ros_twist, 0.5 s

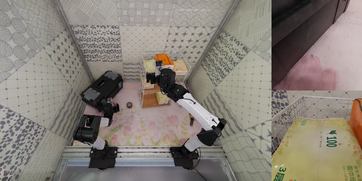R 420 -52 434, 94 27 -20, 28 -96 1, 92. L 378 289 62, 88 6 -47, 9 -100 3, 93. Camera -119 76 892, 63 -1 -77, 0 -100 1

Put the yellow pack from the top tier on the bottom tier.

right_twist: {linear: {x: 0.002, y: -0.002, z: 0.001}, angular: {x: 0.00, y: 0.00, z: -0.01}}
right_gripper: {position: 0.093}
left_twist: {linear: {x: 0.000, y: 0.000, z: 0.000}, angular: {x: 0.00, y: 0.00, z: 0.00}}
left_gripper: {position: 0.093}
